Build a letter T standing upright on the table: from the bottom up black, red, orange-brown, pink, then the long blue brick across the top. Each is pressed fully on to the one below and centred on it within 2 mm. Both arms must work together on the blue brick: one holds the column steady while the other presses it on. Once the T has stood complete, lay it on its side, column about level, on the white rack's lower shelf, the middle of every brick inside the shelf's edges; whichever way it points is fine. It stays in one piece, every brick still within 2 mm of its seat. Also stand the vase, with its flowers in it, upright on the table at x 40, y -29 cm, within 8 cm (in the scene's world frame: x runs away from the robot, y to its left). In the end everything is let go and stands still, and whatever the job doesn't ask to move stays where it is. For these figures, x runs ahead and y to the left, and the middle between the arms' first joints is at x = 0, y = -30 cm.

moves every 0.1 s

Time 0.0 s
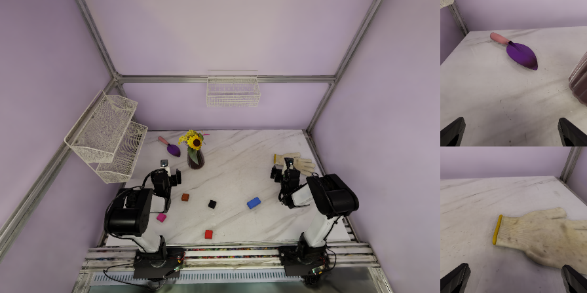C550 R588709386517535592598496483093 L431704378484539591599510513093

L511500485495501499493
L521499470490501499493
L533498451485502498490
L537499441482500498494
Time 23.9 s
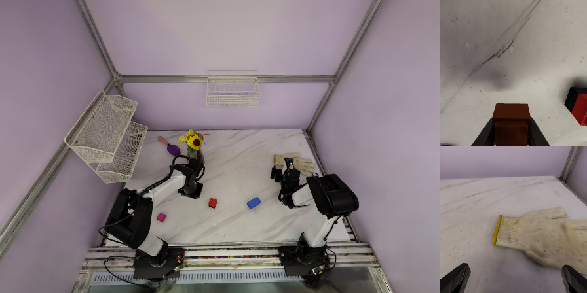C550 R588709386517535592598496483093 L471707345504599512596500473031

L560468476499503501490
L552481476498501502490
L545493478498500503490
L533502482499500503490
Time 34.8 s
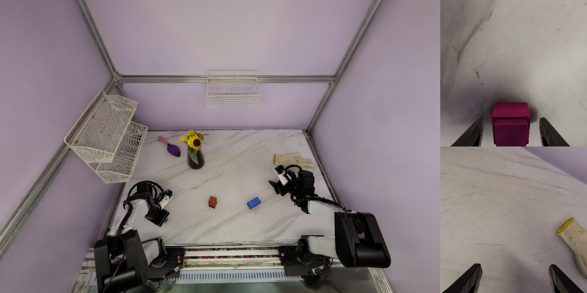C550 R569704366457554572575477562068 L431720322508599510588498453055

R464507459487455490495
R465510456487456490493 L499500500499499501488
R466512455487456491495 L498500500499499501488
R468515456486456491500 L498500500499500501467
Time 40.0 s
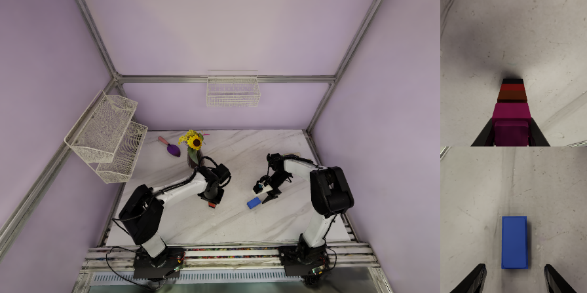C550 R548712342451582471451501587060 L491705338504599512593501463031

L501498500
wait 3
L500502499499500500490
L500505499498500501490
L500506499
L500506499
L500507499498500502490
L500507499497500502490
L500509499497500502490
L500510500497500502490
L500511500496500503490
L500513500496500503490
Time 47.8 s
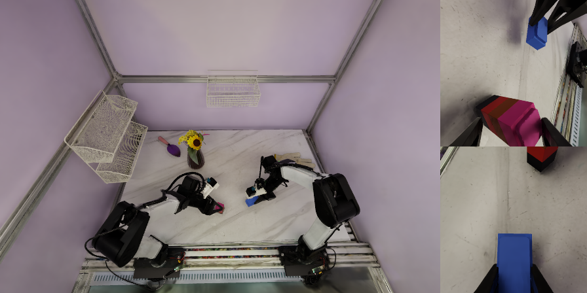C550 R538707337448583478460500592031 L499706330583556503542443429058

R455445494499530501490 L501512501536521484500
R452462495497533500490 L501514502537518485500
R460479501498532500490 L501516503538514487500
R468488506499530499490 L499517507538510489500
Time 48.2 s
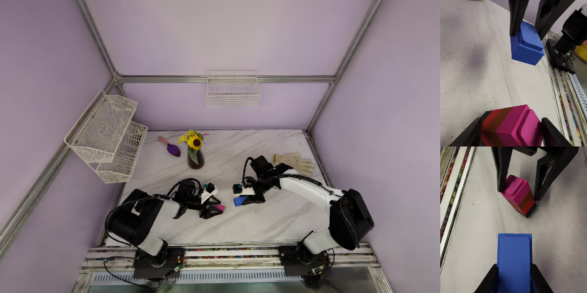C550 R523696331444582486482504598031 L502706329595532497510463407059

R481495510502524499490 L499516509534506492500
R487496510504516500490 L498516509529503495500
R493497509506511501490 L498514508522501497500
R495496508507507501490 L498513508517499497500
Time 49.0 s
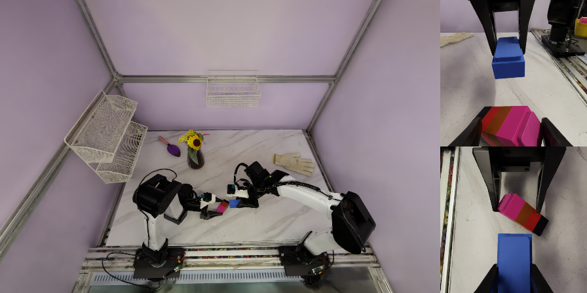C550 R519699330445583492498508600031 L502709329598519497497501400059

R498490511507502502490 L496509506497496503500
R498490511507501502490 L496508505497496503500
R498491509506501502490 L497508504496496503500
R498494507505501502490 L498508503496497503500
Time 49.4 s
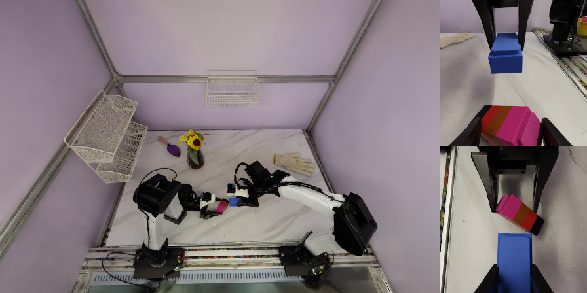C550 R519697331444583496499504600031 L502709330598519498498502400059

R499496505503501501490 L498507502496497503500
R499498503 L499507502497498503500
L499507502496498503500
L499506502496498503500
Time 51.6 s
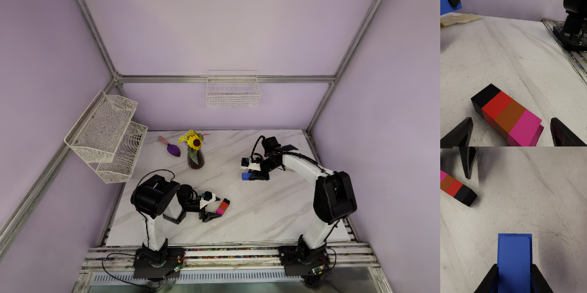C550 R536696364445583503503499600031 L500713331596527503505493400079

R508501503496495502490 L505476498506505494508
R503502496496496502490 L504475499505504496505
R500502491496496502490 L504476498503496501496
R500502492496497502490 L505479498500489505500
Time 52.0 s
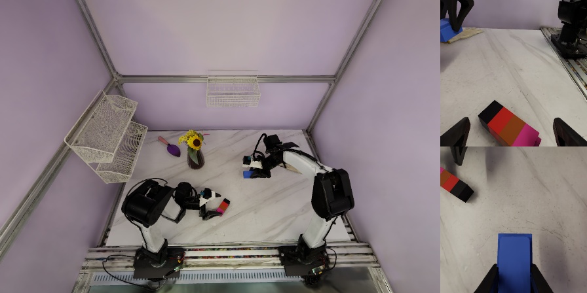C550 R538696366444583502501498600031 L501705332597523505506499400082

R500502493497498502490 L506484498497481509494
R500502494497498502490 L507490500494475512500
R500502495497499501490 L502498499492470513494
R500502496 L497504497491467513495
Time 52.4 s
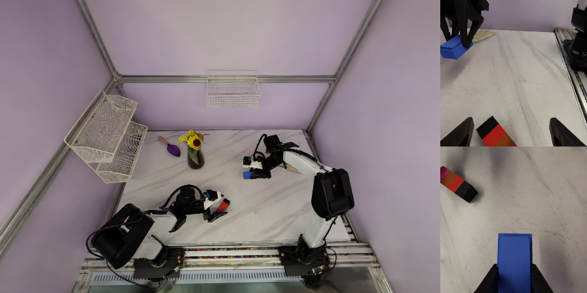C550 R538696365443582499499500600031 L506696328593530522523502403075

R500502498 L488517496490465513494
L481525498491463512500
L477529502492461511494
L476527505494460509495
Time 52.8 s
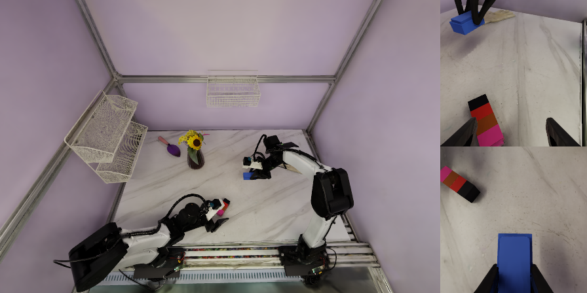C550 R538697364443582498499502600031 L504701321580542542547499412068

L477520509497459506500
L477516512500459503500
L477513513502460501500
L478510514503462499500
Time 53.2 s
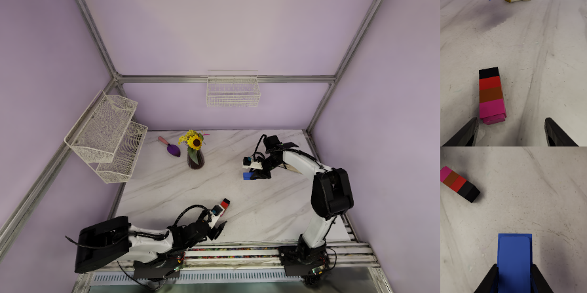C550 R538697364443582498499502600031 L501708319563549561568502427066

L483501514505466495500
L489494514506470492500
L495488513506478491500
L498486511505485491500
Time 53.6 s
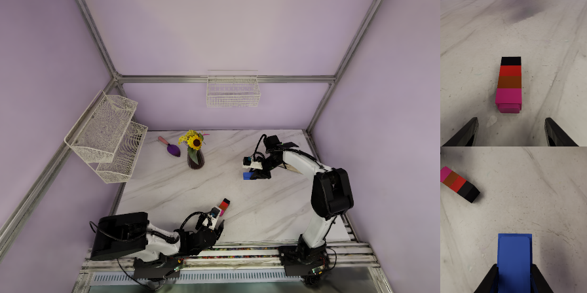C550 R538696364443582498499501600031 L497712321544547576585505448066

L499486509504490493500
L500489507504494495500
L502490505503496497500
L502492504503497497500
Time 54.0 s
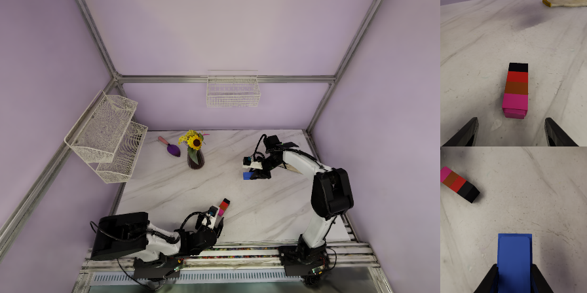C550 R538696364443582498499501600031 L496710322542544579588503452066

L502494503502498498500
L502496502
L502498501
hold
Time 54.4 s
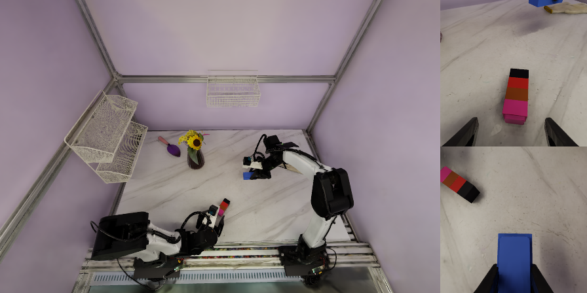C550 R538696364443582498499501600031 L497709323541542581589502454066

hold
hold
hold
L506510507501503500494
L511520516502507500494
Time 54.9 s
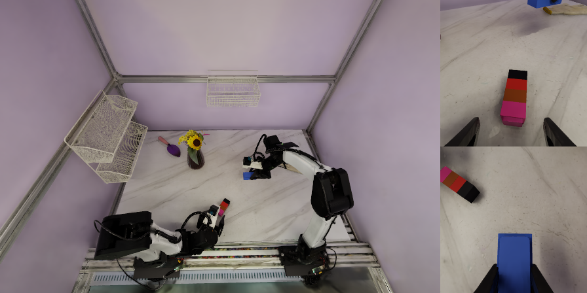C550 R538696364443582498499501600031 L498709323542542581589501454064

L515523519502510499495
L516517517503513496500
L522497509504513490500
L520492505504511490500
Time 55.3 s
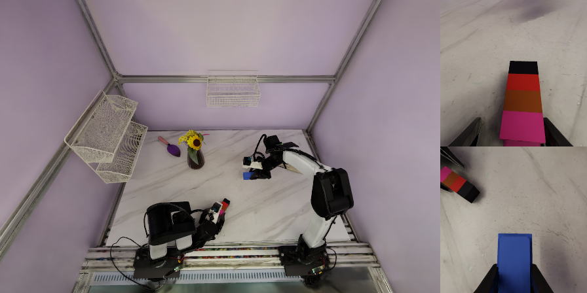C550 R538696364443582498499501600031 L500720330544543579586505449059

L514492500503508494500
L509493499502506496500
L505495499501504497500
L503498499500503499500
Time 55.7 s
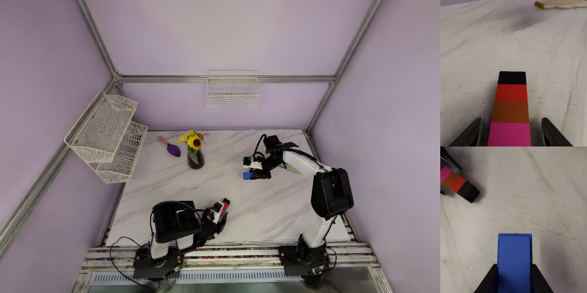C550 R538696364443582498499501600031 L502718330549539578584502446059

L501500499499503500495
L500501499499502501495
hold
L500500498
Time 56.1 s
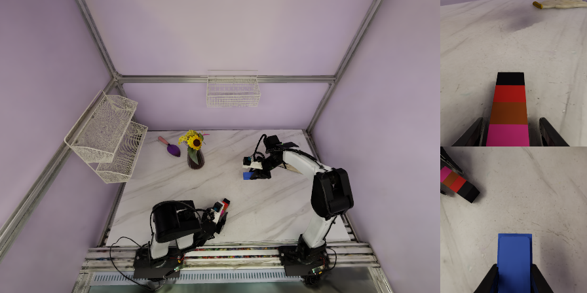C550 R538696364443582498499501600031 L503718330550539577583501445055

hold
hold
L498501499500500500489
L498502499500500500489
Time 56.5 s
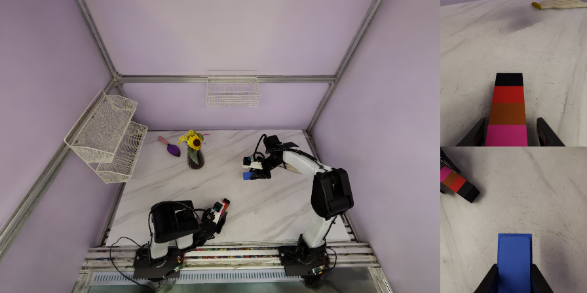C550 R538696364443582498499501600031 L503718330551540576583501444047

L498502499500500500494
hold
hold
hold
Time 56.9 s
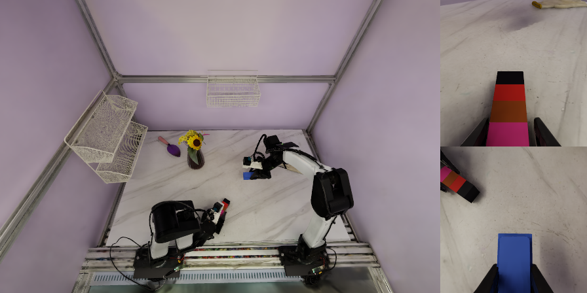C550 R538696364443582498499501600031 L502718330551540576583501444044

L500500500500500500473
L500500500500500500473
L500500500500500500486
L500500500500500500487
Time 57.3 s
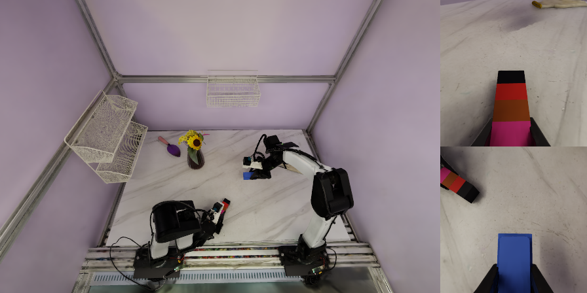C550 R538696364443582498499501600031 L502718330551540576583501444031

L500500500500500500487
L500500500500500500487
L502490501501500498490
L503480502502500496490
L504468502502500495490
L504462502502500495490
L501467501
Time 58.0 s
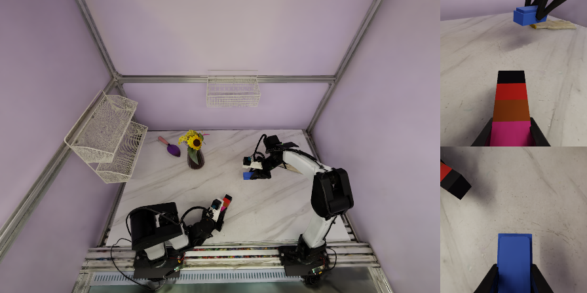C550 R538696364443582498499501600031 L504706330555532578583496444031

L499476500498500504490
L501475504496501509490
L504468508495503512490
L503477507491507521490
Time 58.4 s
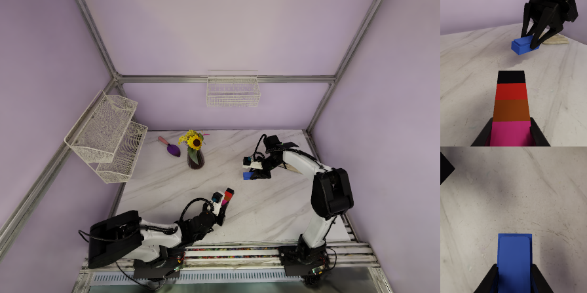C550 R538696364443582498499501600031 L506692333555531577582495443031

L500493502486510530490
L498511496483514537490
L495517491481515539490
L494514490481516538490
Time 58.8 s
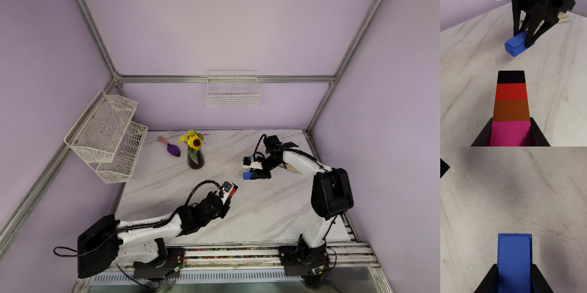C550 R538696364443582498499501600031 L509687335552554567575509435031

L494510490481516536490
L495508490482516534490
L495506490482516532490
L495510490482516531490
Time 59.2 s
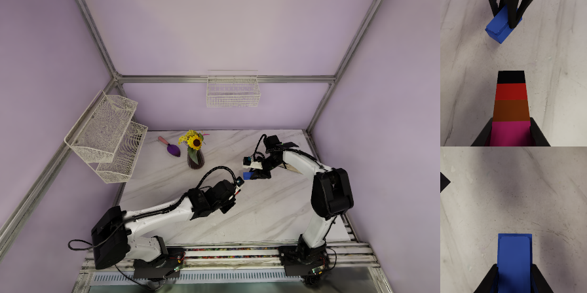C550 R538696364443582498499501600031 L511687336542574552562518424031

L495513491482516531490
L492519490482515531490
L491521489483515530490
L488520489483515529490
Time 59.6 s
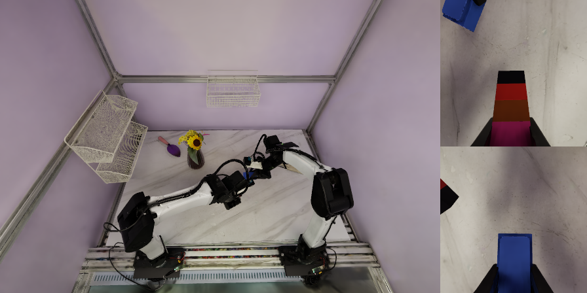C550 R538696364443582498499501600031 L514692335522592532543520412031

L488518490484514528490
L488516491484514527490
L487515491484514527490
L486514490484514527490
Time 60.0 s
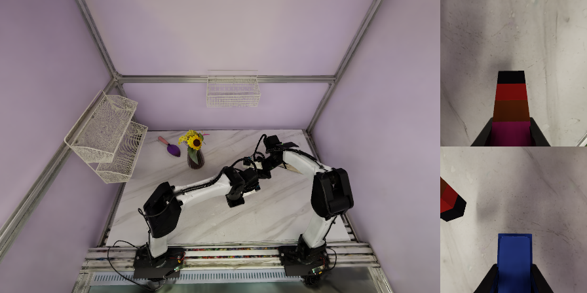C550 R538696364443582498499501600031 L515699336502598518525517405031

L485513490484514528490
L483511488485513527490
L481508487485513527490
L478503485486511525490
